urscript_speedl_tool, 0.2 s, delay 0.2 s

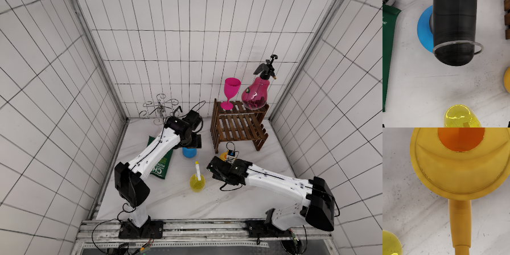R 183 754 342, 9 88 47, 96 4 -26, 75. L -8 656 449, 10 94 34, 100 -10 -1, 92. Camera 894, 1 76 65, 100 -2 0

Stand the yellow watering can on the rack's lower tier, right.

speedl(in_tool([0.001, -0.003, -0.002, 0.01, 0.00, 0.00]), a=5) # right
rq_move(51) # right
speedl(in_tool([0.000, 0.000, 0.000, 0.00, 0.00, 0.00]), a=5) # left
rq_move(0) # left
